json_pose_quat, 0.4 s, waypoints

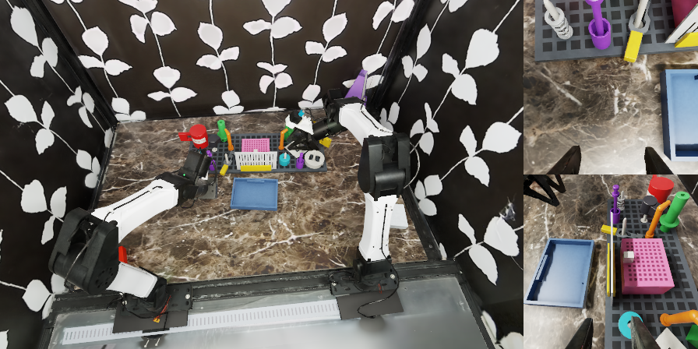R 427 -139 161, 6 81 -58, 100 -9 -1, 30. L 320 155 96, 51 -10 -85, -15 -99 2, 50. Camera -160 3 880, 55 -4 -84, -9 -100 -1
{"right": {"position": [0.427, -0.139, 0.161], "rotation": [0.315, -0.656, -0.598, -0.335], "gripper": 0.030}, "left": {"position": [0.320, 0.155, 0.096], "rotation": [0.030, 0.960, -0.070, 0.270], "gripper": 0.050}}

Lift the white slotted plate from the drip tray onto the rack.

{"right": {"position": [0.426, -0.138, 0.167], "rotation": [0.316, -0.650, -0.600, -0.342]}, "left": {"position": [0.321, 0.155, 0.096], "rotation": [0.030, 0.960, -0.069, 0.270]}}
